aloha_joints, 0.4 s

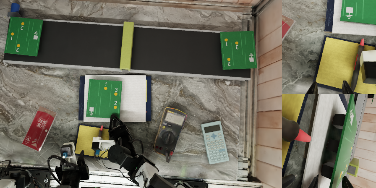R joints 60 103 21 53 28 -77, 252 -30 41, 79 42 -44, 38 23 90, 32. L joints -87 87 51 -59 -40 -97, 117 88 97, 64 9 -76, 14 -99 0, 32. Camera 252 -144 981, 11 2 -99, 7 -100 -1
[-1.527, 1.511, 0.892, -1.034, -0.698, -1.698, 0.35, 1.046, 1.795, 0.364, 0.919, 0.497, -1.338, 0.34]

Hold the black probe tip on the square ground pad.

[-1.527, 1.511, 0.892, -1.034, -0.697, -1.698, 0.36, 1.103, 1.480, 0.268, 0.656, 0.582, -1.150, 0.35]
